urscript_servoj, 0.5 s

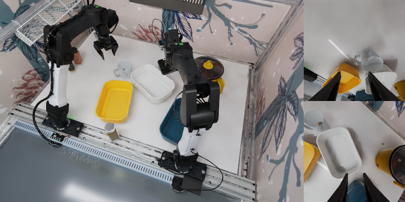R joints 28 95 85 -51 1 -13, 363 -114 194, 43 22 -88, 62 -78 11, 35. L joints -11 121 117 -87 1 -63, 395 227 153, -2 -1 -100, 79 -61 -1, 60. Camera -252 -246 842, 53 18 -83, 33 -94 0
servoj([0.4876, 1.6518, 1.4804, -0.8902, 0.0112, -0.2218]) # right
rq_move(161) # right
servoj([-0.1971, 2.1177, 2.0435, -1.5147, 0.0132, -1.0929]) # left
rq_move(93) # left

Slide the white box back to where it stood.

servoj([0.7801, 1.9336, 1.6273, -1.0533, 0.0816, -0.2627]) # right
rq_move(163) # right
